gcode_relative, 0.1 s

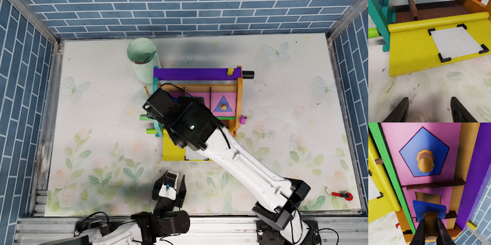R 367 0 229, 54 -15 -83, 83 -6 55, 13. L 182 67 41, 83 -24 -50, -28 -96 1, 55. Camera 154 18 868, 26 2 -97, -1 -100 -2

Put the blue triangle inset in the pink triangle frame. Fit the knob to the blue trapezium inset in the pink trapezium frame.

T1 G91 G1 X-0.3 Y0.6 Z0.3 A0.0 B0.0 C0.0 S0.0
T2 G91 G1 X0.0 Y0.0 Z0.0 A0.0 B0.0 C0.0 S55.5
